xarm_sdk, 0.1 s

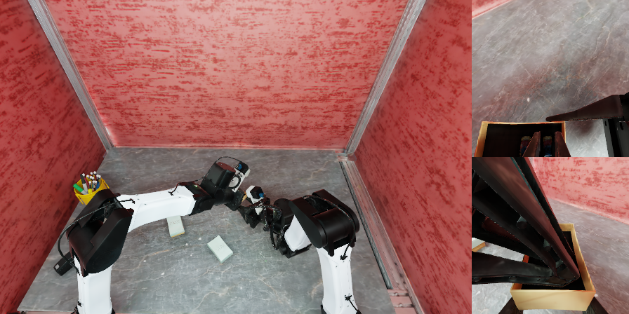R 388 -63 80, 63 76 -14, 77 -64 1, 45. L 396 -54 121, 56 -48 -67, -65 -76 0, 12. Camera -117 -52 815, 71 1 -71, 2 -100 0
right.set_servo_cartesian([387.8, -62.7, 80.0, 177.6, -81.7, 52.8])
right.set_gripper_position(401)
left.set_servo_cartesian([396.2, -54.3, 120.8, 179.8, -47.7, -40.4])
left.set_gripper_position(102)

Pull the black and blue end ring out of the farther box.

right.set_servo_cartesian([387.8, -62.8, 80.0, 177.3, -81.7, 53.1])
right.set_gripper_position(367)
left.set_servo_cartesian([395.4, -53.3, 118.0, 179.9, -47.2, -40.5])
left.set_gripper_position(101)
